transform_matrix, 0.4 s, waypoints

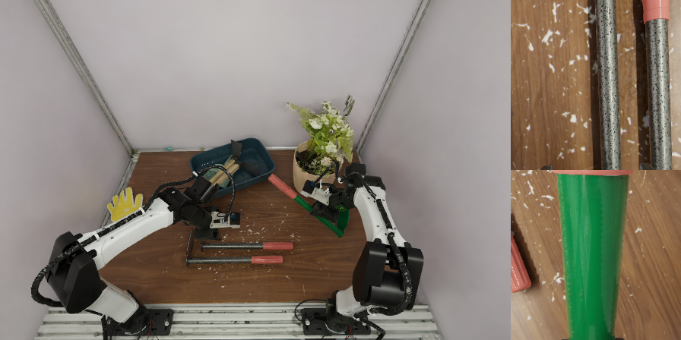R 306 -262 158, 25 52 -81, 91 -41 1, 22. L 242 61 132, 8 -37 -92, -100 2 -9, 46. Camera -127 -70 883, 65 1 -76, 0 -100 -1
right matrix: 0.328 0.911 0.248 0.306 0.745 -0.411 0.525 -0.262 0.580 0.012 -0.814 0.158; gripper: 0.022
left matrix: -0.051 -0.996 0.079 0.242 -0.928 0.018 -0.372 0.061 0.369 -0.092 -0.925 0.132; gripper: 0.046

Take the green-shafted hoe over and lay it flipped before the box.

right matrix: 0.197 0.933 0.302 0.285 0.547 -0.360 0.756 -0.206 0.813 0.016 -0.582 0.200; gripper: 0.000
left matrix: -0.112 -0.993 -0.046 0.237 -0.802 0.118 -0.586 0.051 0.587 -0.029 -0.809 0.160; gripper: 0.049
